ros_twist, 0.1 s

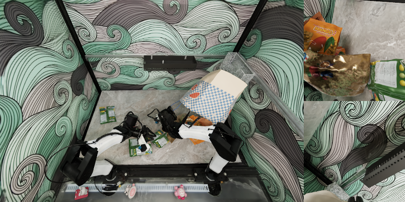R 373 -68 209, 96 -20 -18, 27 64 72, 4. L 187 47 142, -3 -89 -45, -27 44 -86, 29. Camera -153 60 887, 65 0 -76, 0 -100 0

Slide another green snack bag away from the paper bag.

right_twist: {linear: {x: -0.029, y: -0.023, z: -0.049}, angular: {x: 0.15, y: -0.12, z: 0.09}}
right_gripper: {position: 0.000}
left_twist: {linear: {x: -0.005, y: 0.050, z: -0.003}, angular: {x: 0.56, y: 0.30, z: 0.19}}
left_gripper: {position: 0.030}
